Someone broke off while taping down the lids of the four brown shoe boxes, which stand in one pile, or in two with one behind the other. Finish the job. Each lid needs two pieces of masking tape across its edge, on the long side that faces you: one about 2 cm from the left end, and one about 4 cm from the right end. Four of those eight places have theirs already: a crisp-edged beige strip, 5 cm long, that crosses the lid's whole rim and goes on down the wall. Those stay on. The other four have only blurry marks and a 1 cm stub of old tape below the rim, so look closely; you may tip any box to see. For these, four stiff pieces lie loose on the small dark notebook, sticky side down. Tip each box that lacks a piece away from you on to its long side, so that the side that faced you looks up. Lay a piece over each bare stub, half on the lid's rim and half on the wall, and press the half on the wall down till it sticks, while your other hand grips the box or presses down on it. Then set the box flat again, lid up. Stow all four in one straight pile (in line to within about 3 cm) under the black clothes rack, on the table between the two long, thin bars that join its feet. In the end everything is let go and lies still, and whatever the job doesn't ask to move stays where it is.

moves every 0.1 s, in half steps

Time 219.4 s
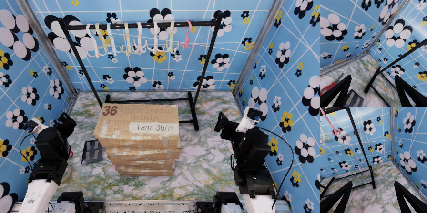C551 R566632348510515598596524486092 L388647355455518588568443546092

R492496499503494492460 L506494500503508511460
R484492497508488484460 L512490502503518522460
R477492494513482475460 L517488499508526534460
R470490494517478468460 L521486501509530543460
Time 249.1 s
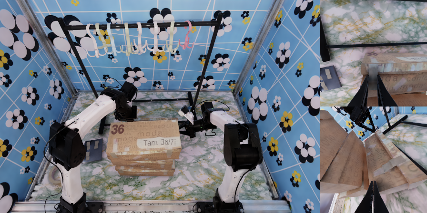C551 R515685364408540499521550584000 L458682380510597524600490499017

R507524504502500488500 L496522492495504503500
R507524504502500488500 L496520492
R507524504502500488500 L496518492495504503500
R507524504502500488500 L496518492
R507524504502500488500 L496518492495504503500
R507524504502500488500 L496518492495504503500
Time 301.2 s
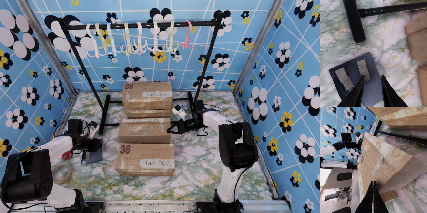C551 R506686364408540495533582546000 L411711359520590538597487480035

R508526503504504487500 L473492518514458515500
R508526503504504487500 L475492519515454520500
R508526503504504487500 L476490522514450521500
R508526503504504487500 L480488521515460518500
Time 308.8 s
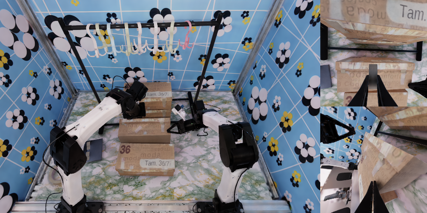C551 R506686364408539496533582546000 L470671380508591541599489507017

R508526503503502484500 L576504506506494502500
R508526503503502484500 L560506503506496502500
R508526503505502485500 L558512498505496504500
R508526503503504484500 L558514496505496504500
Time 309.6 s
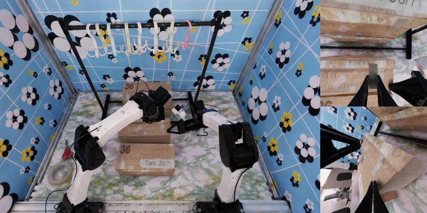C551 R506686364408539496533582546000 L492675378509590543599489504017

R508526503505502485500 L528522503504498506500
R508526503503502484500 L524522504504500506500
R508526503503504484500 L523520499505500504500
R508526503503502484500 L521514501505500504500
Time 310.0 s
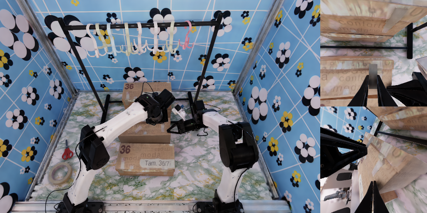C551 R506686364408539496533582546000 L495678377507590543599490503017

R508526503505502485500 L518512504508500503500
R508526503505502485500 L519514506507500504500
R508526503503504484500 L519514506505500504500
R508526503505502485500 L519518506505500504500
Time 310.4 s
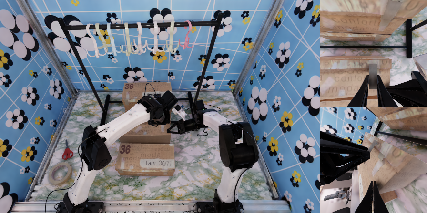C551 R506686364408539496533582546000 L497679377507590543600491502017

R508526503505502485500 L513512506
R508526503503504484500 L508506507
R508526503503504484500 L506504508506498502500
R508526503505502485500 L506504508506496502500
R508526503503502484500 L504504508
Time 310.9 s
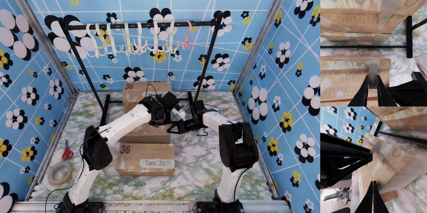C551 R506686364408539496533582546000 L498680377506590544600492502017

R508526503503504484500 L506504506
R508526503505502485500 L504504506
R508526503505502485500 L504500506
R508526503503502484500 L503498505
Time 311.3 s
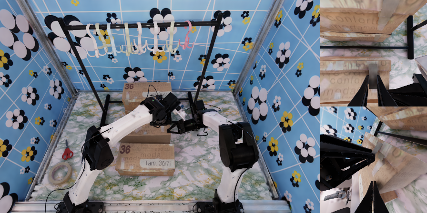C551 R506686364408539496533582546000 L498681377505589545600493503017

R508526503503502484500 L501498503
R508526503503502484500
R508526503505504485500
R508526503505504485500
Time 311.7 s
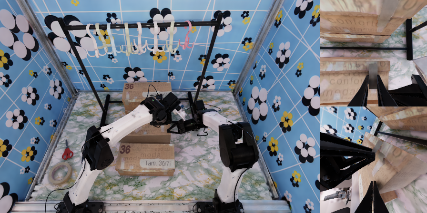C551 R506686365408539496533582546000 L499680378505589546600492503017

R508526503503502486500
R508526503503502486500
R508526503503502486500
R508526503503502486500
R508526503503502484500 L500506500
R508526503503502486500 L504512501501500498500
R508526503503502486500 L503518499
R508526503503502486500 L501522498
R508526503503502486500 L501512498501500498500
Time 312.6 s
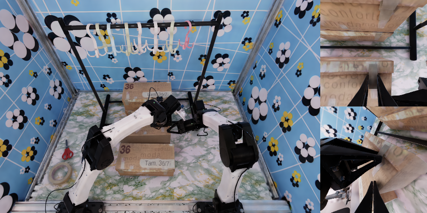C551 R506686365408539496533582546000 L499684378504589546600494503017

R508526503503502486500 L503500499
R508526503503502486500
R508526503503502486500
R508526503503502486500 L501500496
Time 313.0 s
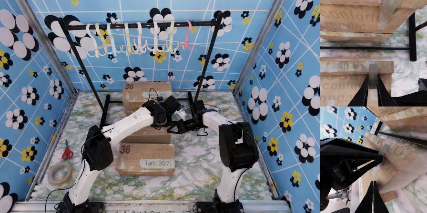C551 R506686365408539496533582546000 L499684378504588547600493503017

R508526503503502486500 L501500496
R508526503503502486500 L501500496
R508526503503504486500 L501500496
R508526503503502486500 L501500496
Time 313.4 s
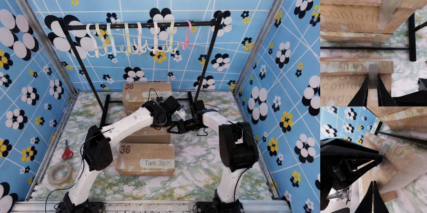C551 R506686365408539496533582546000 L499684378505588547600493503017

R508526503503502486500
R508526503503504486500
R508526503503504486500
R508526503503504486500
R508526503503502486500 L501498496
R508526503503502486500
R508526503503504486500
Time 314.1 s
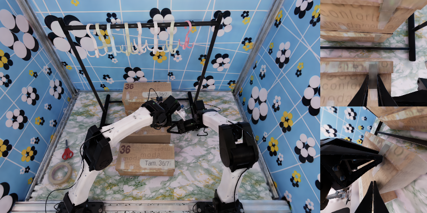C551 R506686365408539496533582546000 L499684378505588547600492503017

R508526503503504486500
R508526503503504486500
R508526503503504486500 L498500499497500501514
R508526503503504486500 L498500499497500501512
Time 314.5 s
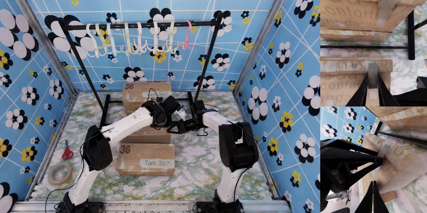C551 R505686365408539496533582547000 L499685377507589544600491502024

R508526503503502486500 L497498501499498502507
R508526503503504486500 L497494508505498504500
R508526503503504486500 L497494509505498504500
R508526503503504486500 L499494510506498502500
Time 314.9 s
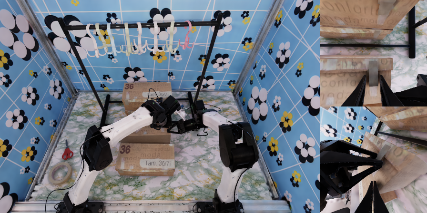C551 R505686365408539496533582547000 L499684376507590544600491502028

R508526503503504486500 L499480510506498502500
R508526503503504486500 L499468508
R508526503503504486500 L501468504
R508526503503504486500 L498482499
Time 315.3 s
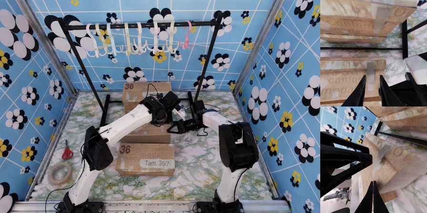C551 R505686365408539496533582547000 L500678378509588547599489503028

R508526503503504486500 L496508492497498508472
R508526503503504486500 L497520491496498507472
R508526503503504486500 L500526494497500508489
R508526503503504486500 L501530498
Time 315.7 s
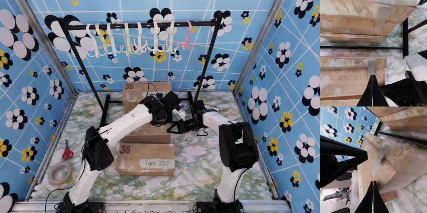C551 R505686365408539496533582547000 L500677377507589546599490503000

R508526503503504486500 L500530500
R508526503503504486500 L500538500
R508526503503504486500 L500538500
R508526503503504486500 L502532501
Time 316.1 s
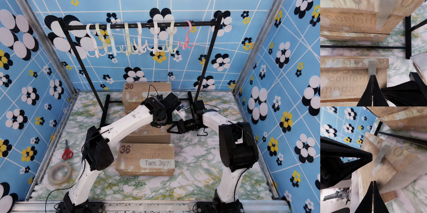C551 R505686365408539496533582547000 L499680376506589545600492503000

R508526503503504486500 L502522501
R508526503503504486500 L504514501
R508526503503504486500 L502516501
R508526501503504486500 L500514500
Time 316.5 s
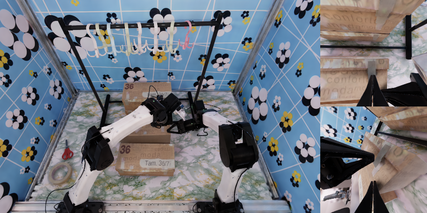C551 R505686365408539496533582547000 L500681377506589545600491503000

R508526503503504486500 L500516500
R508526503503504486500 L500512500
R508526503503504486500 L502506501
R508526503503504486500
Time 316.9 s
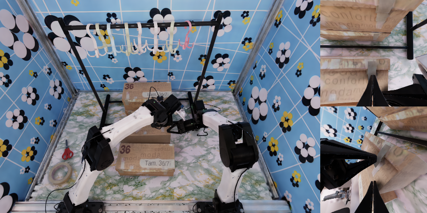C551 R505686365408539496533582547000 L500682377505589546600492503000

R508526503503504486500
R508526503503504486500
R508526503503504486500
R508526503503504486500
R508526503503504486500 L500506500
R508526503503504486500 L501510503501500498500
R508526503503504486500 L501518503
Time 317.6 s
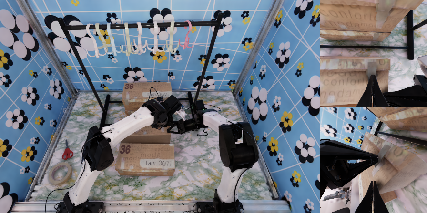C551 R505686365408539496533582547000 L500684377505589546600493503000

R508526503503504486500 L501522503
R508526503503504486500 L501512503
R508526501503504486500 L502512501
R508526501503504486500 L501524498494500498500
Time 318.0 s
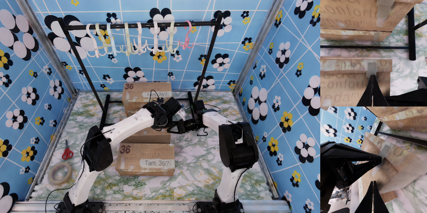C551 R505686365408539496533582547000 L500685377505588547600493503000

R508526501503504486500 L500532494491500501500
R508526501503504486500 L499538491489502503500
R508526501503504486500 L497544489489502503500
R508526501503504486500 L497548489489502503500
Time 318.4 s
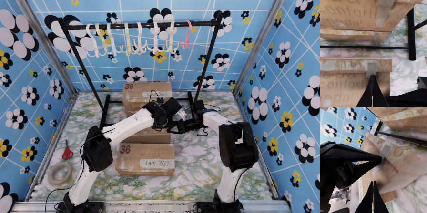C551 R505686365408539496533582547000 L500685377505588548600493503000

R508526501503504486500 L496552486486502504500
R508526501503504486500 L495558484484502505500
R508526501503504486500 L493564483483502507500
R508526501503504486500 L493564483483502507500
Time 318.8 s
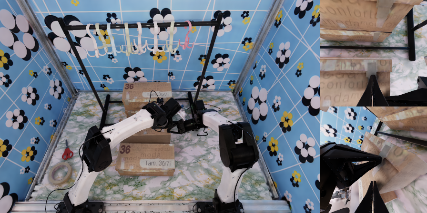C551 R505686365408539496533582547000 L500685377505587549600492503000

R508526501503504486500 L493564483483502507500
R508526501503504486500 L490564484480502508500
R508526501503504486500 L490564484480502508500
R508526501503504486500 L490564484480502508500
R508526501501504485500 L490564484480502508500
R508526501501504485500 L490564484481502506500
R508526501501504485500 L490562484481502506500
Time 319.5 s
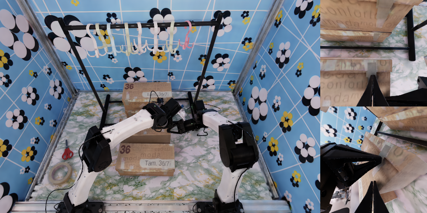C551 R505686365408539496533582547000 L500685377505587549600492503000

R508526501503504486500 L493564483481502506500
R508526501503504486500 L490564484480502508500
R508526501503504486500 L490564484480502508500
R508526501501504485500 L492540487485502506500
R508526501501504485500 L492516491488500504500
R508526501501504485500 L497488495489500503500
R508526501503504486500 L503460499492500499500
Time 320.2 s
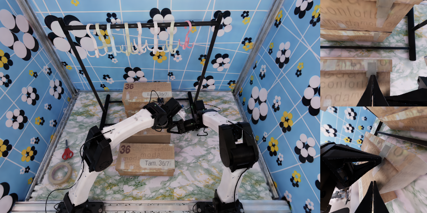C551 R505686365408539496533582547000 L500685377504588548600494503000

R508526501503504486500 L485454482491500497540
R508526501501504485500 L461454464491500495540
R508526501501504485500 L435464449489500496530
R508526501503504486500 L421454444489498494506
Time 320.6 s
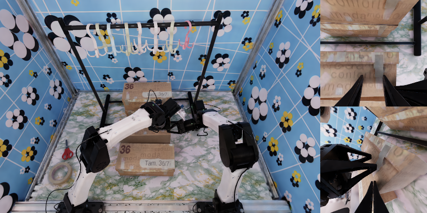C551 R505686365408539496533582547000 L494684371501590543600497503042

R508526501503504486500 L425444454495496490500
R508526501501504485500 L425450460497496489500
R508526501503504486500 L425464460497498491500
R508526501501504485500 L424474462495498490500
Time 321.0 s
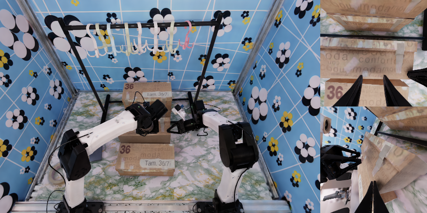C551 R505686365408539496533582547000 L481680364500592540600497506043

R508526501501504485500 L425478467497500491500
R508526501503504486500 L426480469497500491500
R508526501503504486500 L427482472499502491500
R508526501503504486500 L427488474499502491500
